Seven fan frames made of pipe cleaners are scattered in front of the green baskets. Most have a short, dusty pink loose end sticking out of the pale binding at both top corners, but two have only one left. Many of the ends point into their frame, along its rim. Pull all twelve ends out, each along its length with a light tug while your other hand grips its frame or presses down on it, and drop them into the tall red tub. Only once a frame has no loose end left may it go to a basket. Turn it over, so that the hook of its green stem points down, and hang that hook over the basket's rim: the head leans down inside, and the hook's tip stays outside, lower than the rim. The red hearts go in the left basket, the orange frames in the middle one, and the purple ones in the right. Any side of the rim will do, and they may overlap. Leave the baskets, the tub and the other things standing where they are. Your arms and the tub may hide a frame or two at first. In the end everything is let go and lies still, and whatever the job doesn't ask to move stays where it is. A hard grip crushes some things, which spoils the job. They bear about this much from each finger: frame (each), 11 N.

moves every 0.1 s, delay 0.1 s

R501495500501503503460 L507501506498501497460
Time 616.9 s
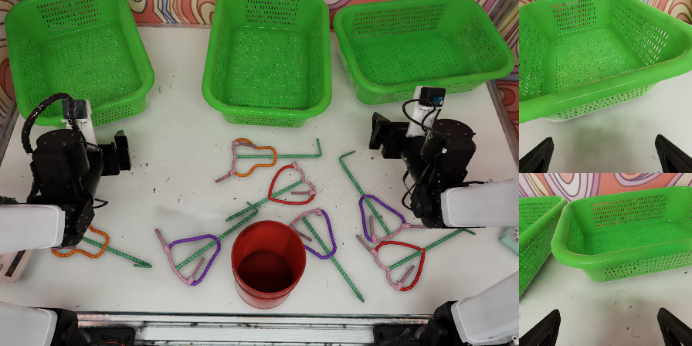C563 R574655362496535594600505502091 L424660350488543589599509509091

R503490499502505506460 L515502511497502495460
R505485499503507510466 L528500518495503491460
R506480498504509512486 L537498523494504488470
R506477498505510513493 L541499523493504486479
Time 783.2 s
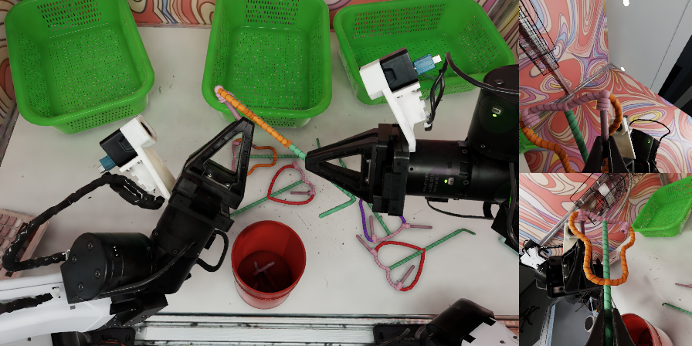C563 R514591299406527519532560574007 L499579303548442566508429430004

R502495508502504502500 L545552477499515522500
R501494509503504502500 L545552477499516522500
R501493509503504502500 L545550478499516523500
R501493510504505502500 L544550478499517523500
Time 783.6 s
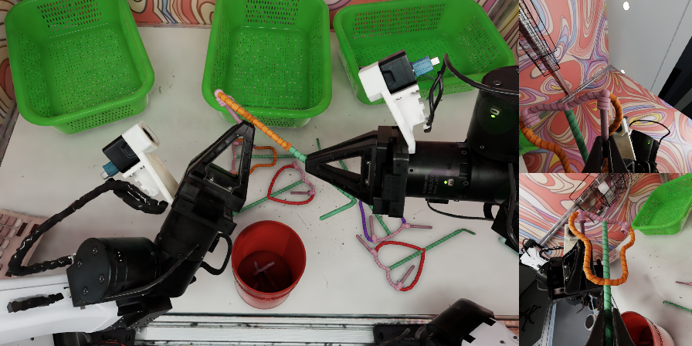C563 R514591298406527518532560573007 L499580302546441566508428431004

R501492510504505502500 L544549479499517524500
R501492510504505502500 L544549479499517524500
R501492510504505502500 L545549479499517524500
R501492510504505502500 L545549479499517524500
R501492510504505502500 L545549479499517524500
R501492510504505502500 L545549479499517524500
R503488508500505498500 L545549479499517524500
R504484506497506495500 L545549479499517524500
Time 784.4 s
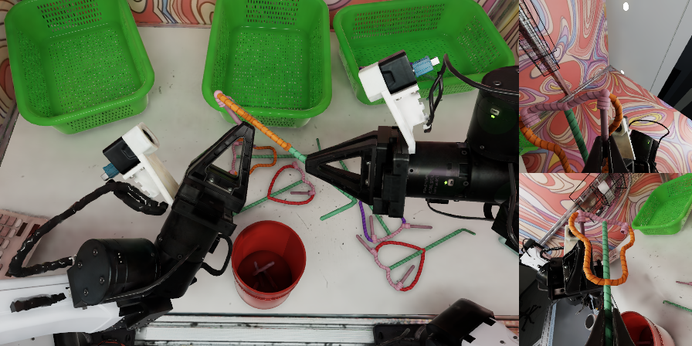C563 R515591298406528518532560573007 L499580302546441566508428431004

R505480504494507492500 L545549479499517524500
R505479504495507491500 L545550480499517524500
R505484506496507492500 L545550480499517525500
R504489505496506493500 L546551479499517525500
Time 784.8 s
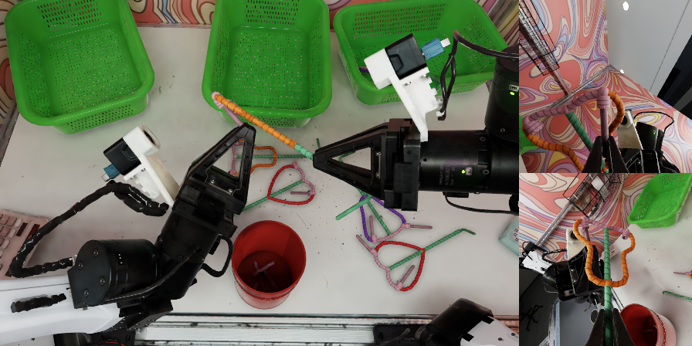C563 R516586297409535520539562568007 L500581301547441566508428431004

R503494502494504492500 L543549480499517524500
R504505492489501490500 L523532489500510515500
R505510486488499491500 L513521492500507509500
R505515485488498493500 L510519493500506508500
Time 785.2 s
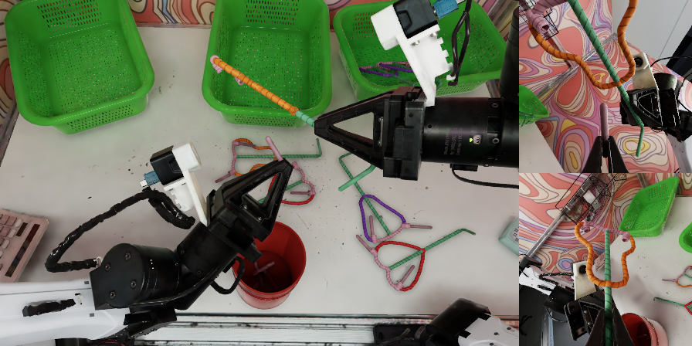C563 R516579303412538527546559566007 L511591296565452560512429430004

R505519485489498494500 L508517494500505507500
R504518486490497495500 L506516495501504506500
R503516486491497495500 L505514495501504505500
R503515486491497496500 L504513495501504504500
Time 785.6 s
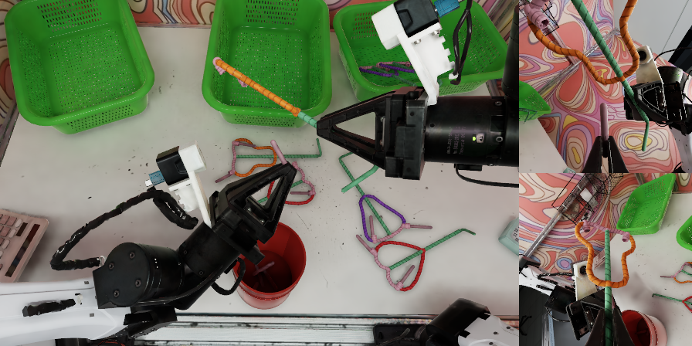C563 R516580302413541527548559565007 L512592296567454559513429430004

R503514487491497496500 L504513496501504504500
R503511489493497497500 L504512496500504504500
R502508491495498498500 L504510496500503503500
R501504494497498499500 L503505497
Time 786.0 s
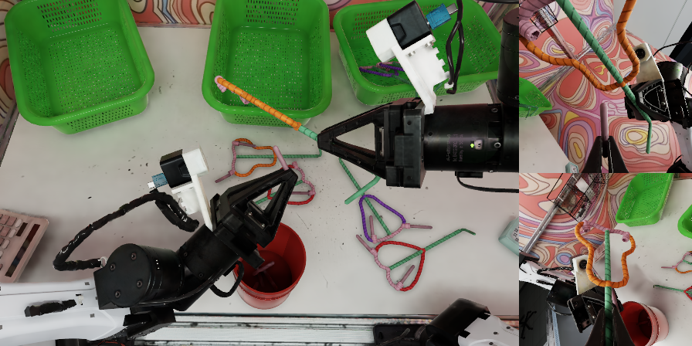C563 R517583300414545523549562562007 L512595295569456557513430430004

R500501497 L502503499
hold
hold
hold
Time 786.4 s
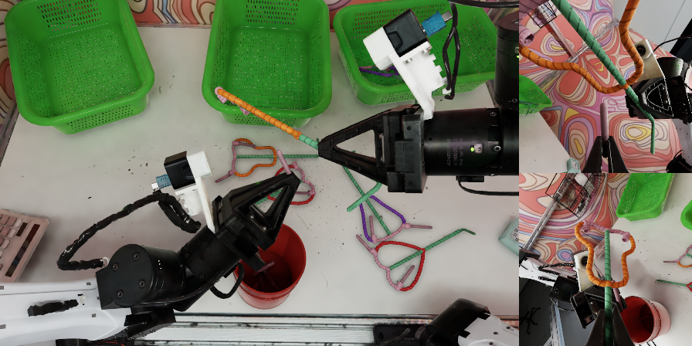C563 R517584299414546521548563560007 L513596295571457556513430429004

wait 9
R498501512504500497500 L499501498
R496502523508499494500 L499503496
R495507536512498490500 L501506495500499503500
R496513543513498486500 L503509494499499506500
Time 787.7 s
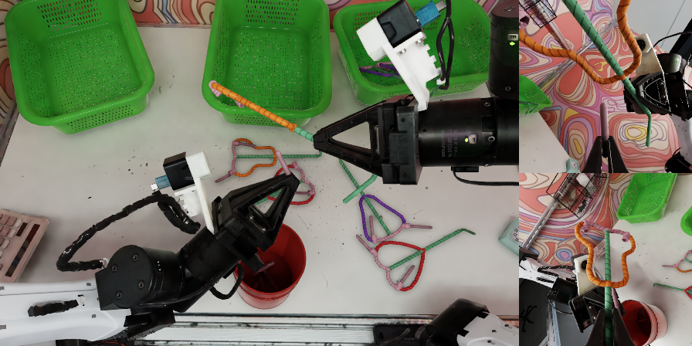C563 R515583302414547521548559564007 L513596294571457556513430430004

R499515538512499486500 L504509495500498507500
R501517537512497484500 L505511496499498511500
R503519537512496483500 L506512497500497514500
R504519537510497484500 L506511497500497514500
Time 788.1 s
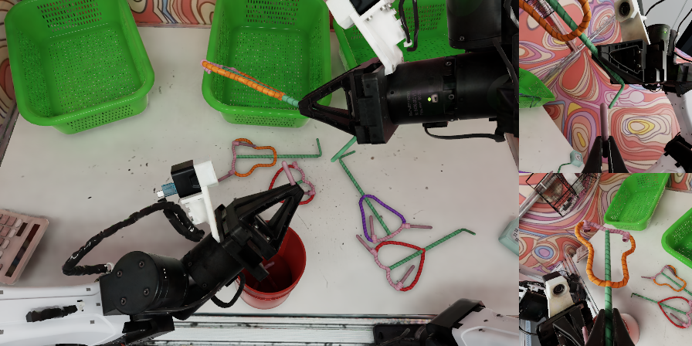C563 R513585315419554525552545573007 L514599292573462556517430430004

R505524537509496483500 L508513497500497516500
R507527537509495482500 L509514497500497518500
R507524535508495483500 L508510497500497517500
R508527535508494482500 L506506496501498517500
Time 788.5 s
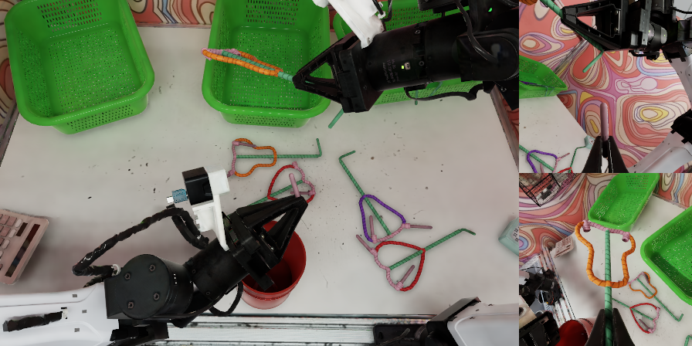C563 R513590328426562527554529579007 L516604290578474557528433431004

R509529535507493482500 L505507496502498517500
R510529533507493482500 L503507496502498517500
R511531533506492482500 L502508495502498517500
R512533532506491482500 L501507494503499518500
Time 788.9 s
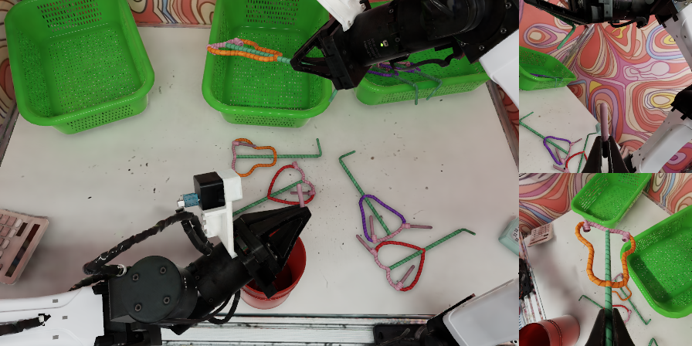C563 R513596340434569529551514585007 L518607288581485557537439430004

R513532530505491483500 L499505494503499516500
R515535530504490482500 L497505494503499517500
R516536530504490482500 L496506493503499517500
R515535528504490483500 L495505494503499516500
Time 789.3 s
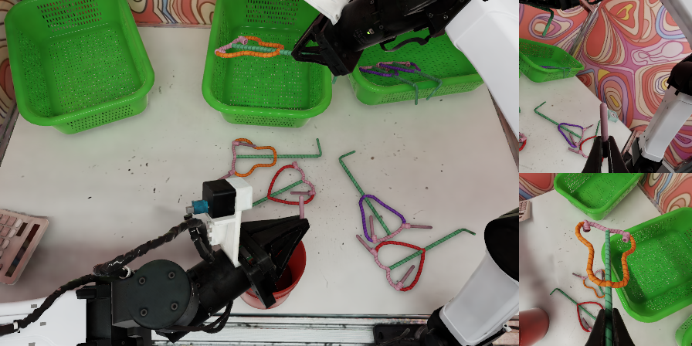C563 R515603351441576529544499590007 L517611286583497556546446429004

R517538527503489483500 L493505494504499517500
R518539527503488483500 L491506494504499518500
R518537525502489483500 L491504494504500517500
R520540524502489483500 L489505494505500517500
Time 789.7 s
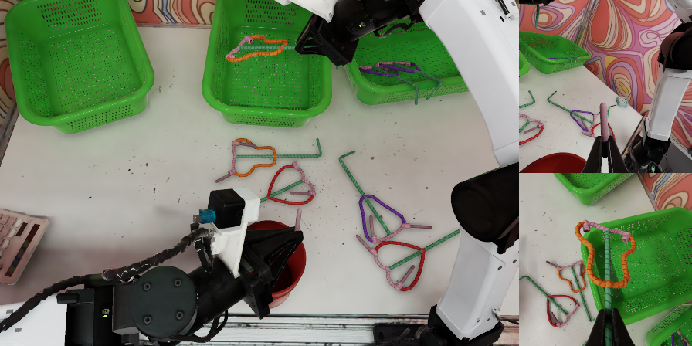C563 R519612362449581529533487594007 L516615283583509554552456427004

R521540524502488483500 L488507494505500517500
R521539521501488484500 L488506494505500517500
R522542521501489484500 L487506494505501516500
R522546518500489484500 L485506495505501516500
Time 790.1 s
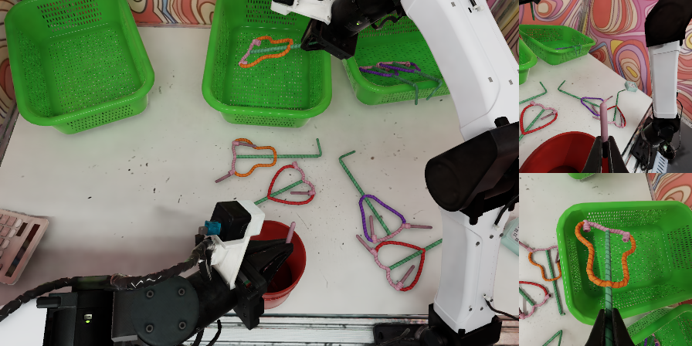C563 R523620372456585530519476595007 L513619280582521553557467425004

R522548517500488484500 L484507495505501516500
R519551514499490487500 L486509496505501513500
R517552509499492489500 L489510498505500510500
R513543504498495492500 L491506500504499507500
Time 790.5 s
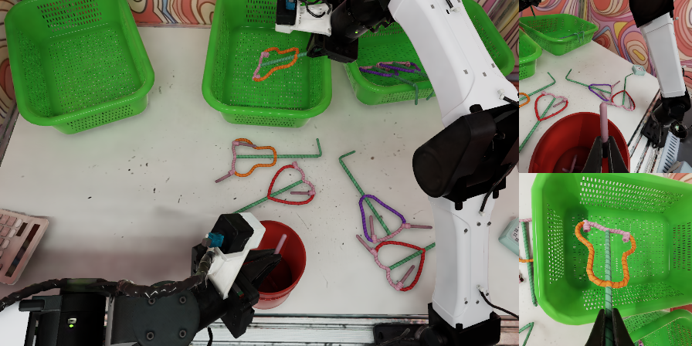C563 R527632378463589528505472596007 L509624278580531551559477422004

R510535501499498495500 L493504501503499504500
R507522502 L494502502502499503500
R507516499 L495500502502498502500
R507510499 L495499502502498502500
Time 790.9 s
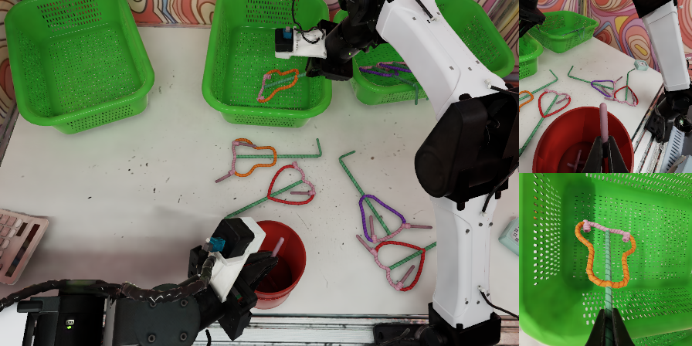C563 R529646379466591524500475597007 L508625278579533551559480422004

R506504500 L496499502502498501500
R507505498 L497498501
R507505496 L498498501
R508505495
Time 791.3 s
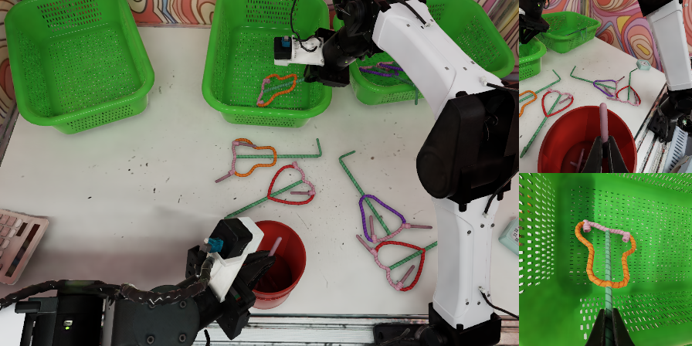C563 R528650380466591525500473596007 L507625278578533553560482422004

R508504495
R508501495
R507501495
R508502494
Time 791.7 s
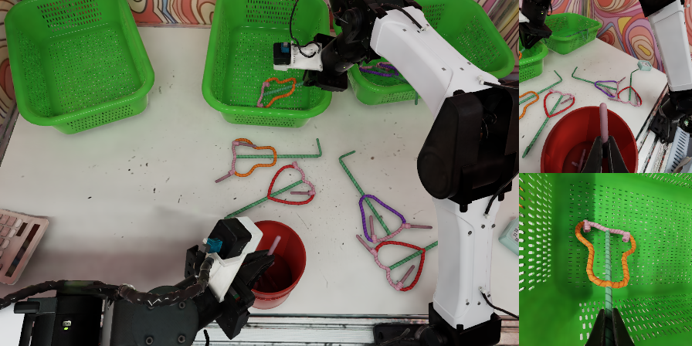C563 R528653380466590526500473596007 L507625278578533553561482422004

R508501494
R508499493
R508496494
R508496493498501498500
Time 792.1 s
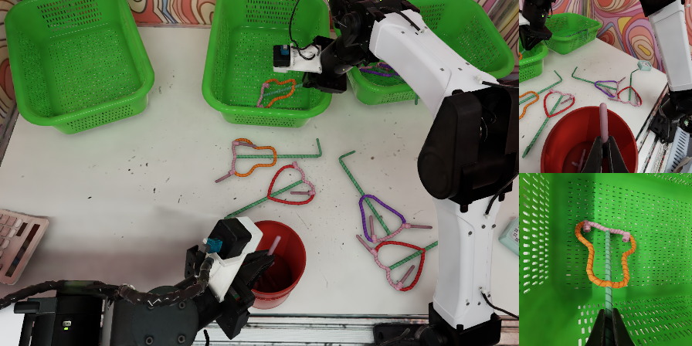C563 R528655381465590526500472596007 L507625278578533553561482422004

R508497492498501498500
R508496492498501498500
R508497492497502498500
R506498494498501499500
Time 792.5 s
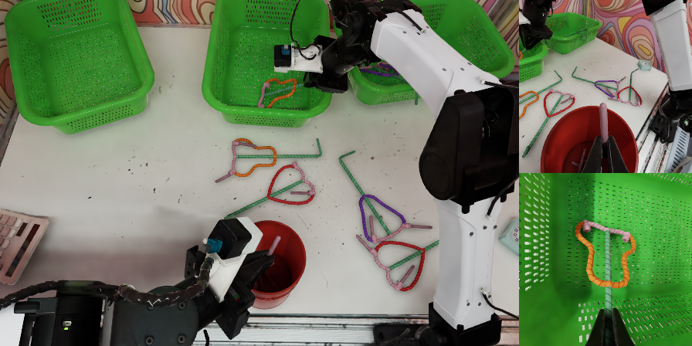C563 R529654380466590527500472596007 L507625278578533553561482422004

R504501495
R502503496
R500503498
hold
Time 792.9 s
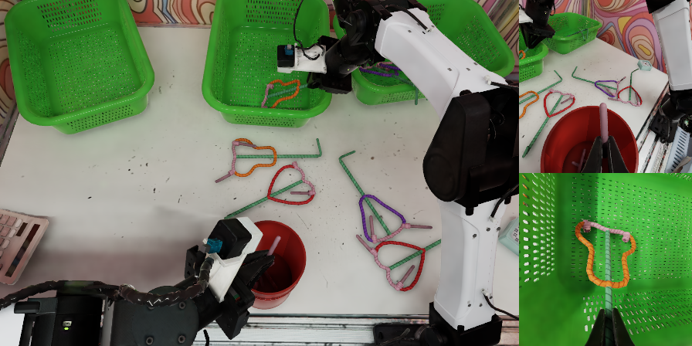C563 R531653379467591525500473596007 L507625278578533553561482422004

hold
hold
R499501501500500500516 L500499500500501500534
R499500501500500500516 L500499500500501500534
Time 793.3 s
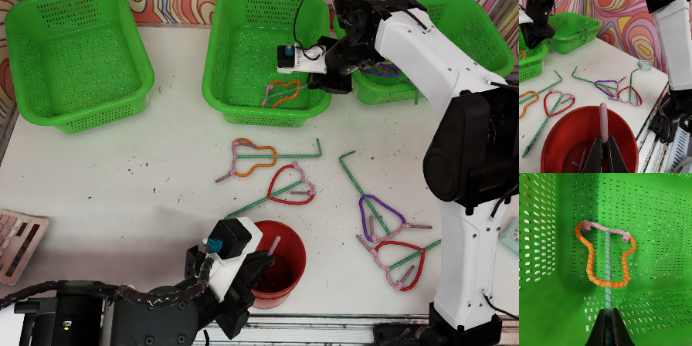C563 R531653379467591525500473596010 L507625278578533553561482422011

R499500500500500500509 L500500500500501500520
hold
hold
hold
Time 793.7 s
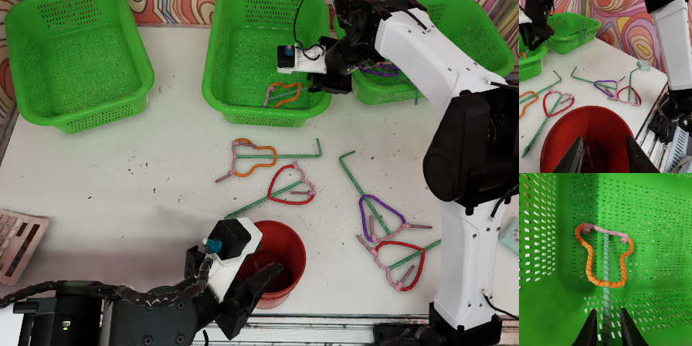C563 R531653379467591525500473596022 L507625278578533553560482422038

hold
hold
R500495501
R500490501
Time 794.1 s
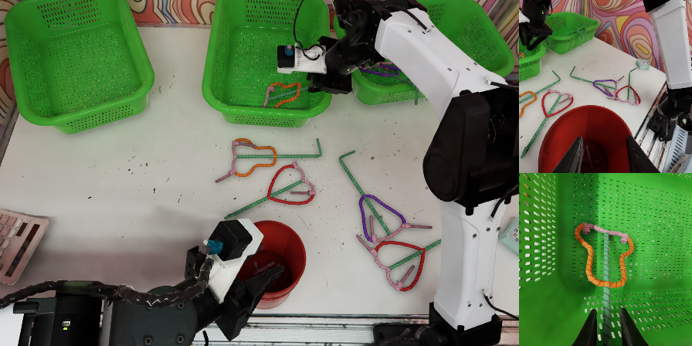C563 R531653379467591525500474596022 L507625278579533552559482421038

R501481500
R503475499
R504476497 L500498500
R504478495 L500496501
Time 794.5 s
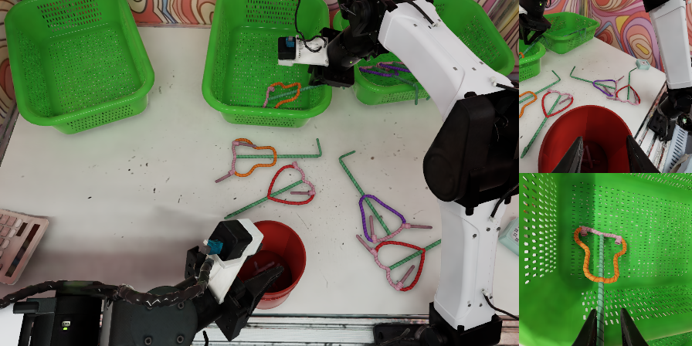C563 R531647379467591526501472596022 L507625278579533552559482421038

R504476488497498498500 L505488502495499497500
R503473481496496498500 L509481504490500494500
R499481476495494497500 L515473507484500489500
R496494471494492496500 L519469507480500486500
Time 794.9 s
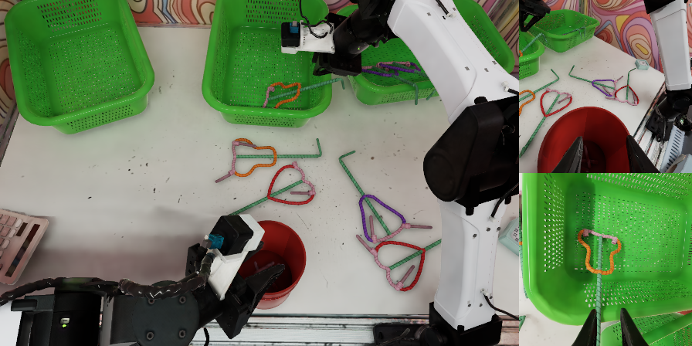C563 R531638377467591526499472596022 L508623279579534551559478423038

R495504469493491495500 L520472506477501486500
R491507468494489495500 L520475504475502486500
R490508467495489496500 L519476505474503486500
R492509468495489496500 L519476504474503486500
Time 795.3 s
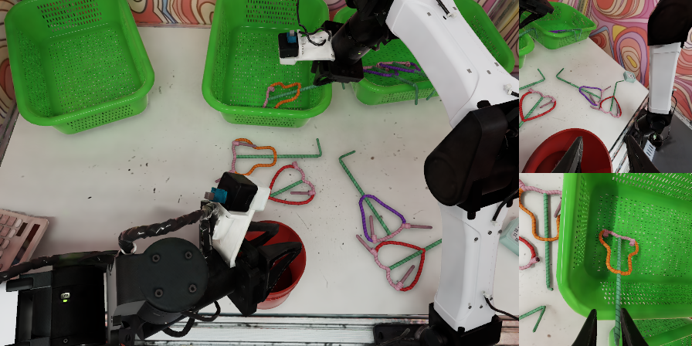C563 R530639369469593518491479597022 L513614282583533546556456430038

R494508469496489496500 L518475504474503487500
R495506470497489496500 L517474504474504487500
R496508468497489496500 L515474505474504487500
R496508467497489496500 L514475506473504487500
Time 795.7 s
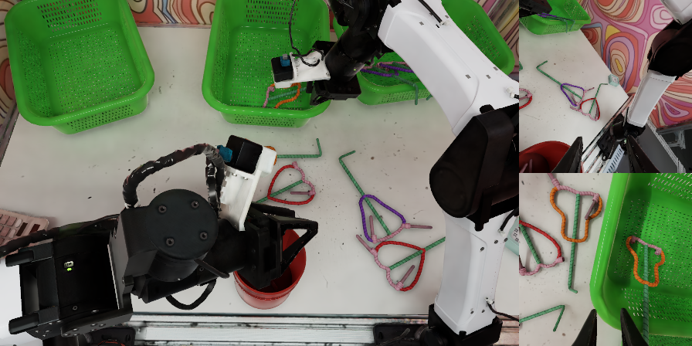C563 R528642360471595509481485597022 L517607286587533537549434443038

R496509468497489496500 L514475505473505488500
R496510469497489496500 L513474505473505488500
R496513468497488496500 L512472505473505488500
R497515466497488495500 L510471505473505488500
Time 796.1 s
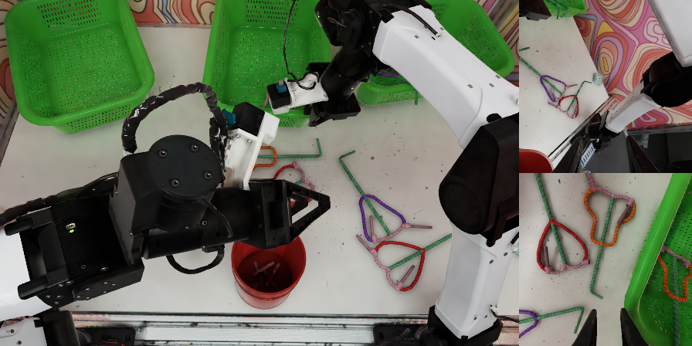C563 R527645349475597502471491595022 L520600290591531528541417461038

R497518465496487495500 L509469505473506488500
R496519465496487495500 L507469505473506488500
R497514476497490497500 L506476501480505491500
R498516481498492497500 L505478500481506492500
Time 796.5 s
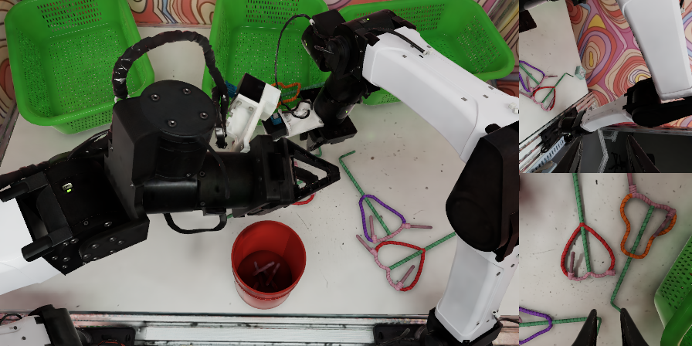C563 R526651339480598494460497592022 L521592294594527519530406482038

R499517485499493498500 L504479500482506493500
R499519484499494498500 L503477504482505493500
R498513488499495498500 L502481503487504495500
R498511493500496499500 L502484500489504496500
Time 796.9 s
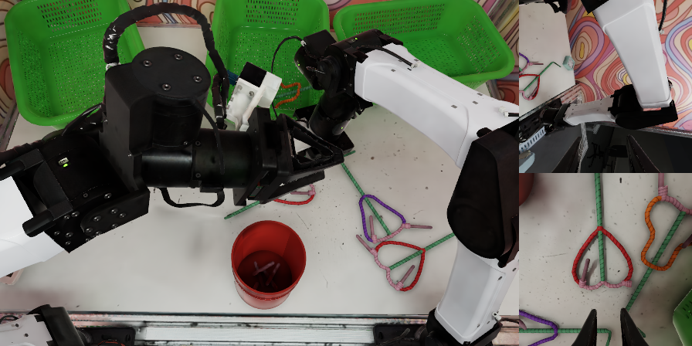C563 R526656334483598490455501589022 L522587296596524512524403496038

R498510496501497500500 L502485500490504496500
R500513494 L501486502490503497500
R499512493 L501486504491502497500
R498510495500497500500 L501486503492502497500
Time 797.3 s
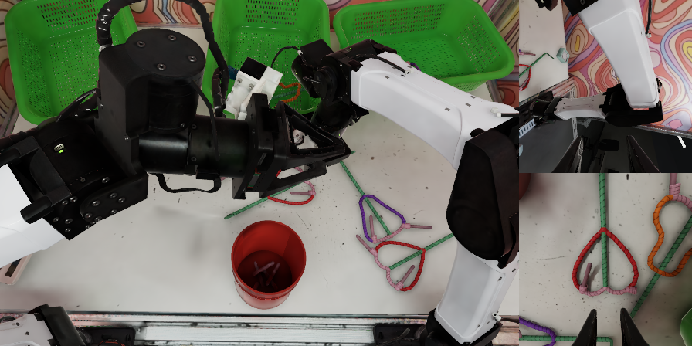C563 R526659333483598490454501589022 L521584297597522508522402504038

R498509495 L501487503492502497500
R499509495 L501487503493503497500
R499509494 L502488503494502497500
R499506495 L502490502495502498500
